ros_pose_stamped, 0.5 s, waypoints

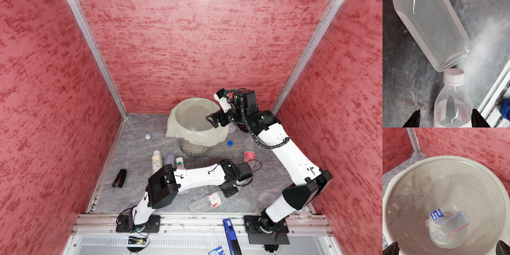R 398 -55 368, 63 56 -53, 66 -75 0, 89. L 141 -119 97, 9 -17 -98, -92 -40 -1, 48. Camera -117 63 882, 64 -1 -77, 0 -100 1
right_pose: {position: {x: 0.3977, y: -0.0551, z: 0.3679}, orientation: {x: -0.819, y: -0.308, z: -0.453, w: 0.173}}
right_gripper: {position: 0.0893}
left_pose: {position: {x: 0.1406, y: -0.1190, z: 0.0974}, orientation: {x: 0.833, y: -0.544, z: 0.082, w: 0.046}}
left_gripper: {position: 0.0478}

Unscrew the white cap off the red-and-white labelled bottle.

right_pose: {position: {x: 0.3918, y: -0.0576, z: 0.3773}, orientation: {x: -0.808, y: -0.314, z: -0.463, w: 0.183}}
right_gripper: {position: 0.0900}
left_pose: {position: {x: 0.1343, y: -0.1264, z: 0.0924}, orientation: {x: 0.836, y: -0.542, z: 0.068, w: 0.040}}
left_gripper: {position: 0.0485}
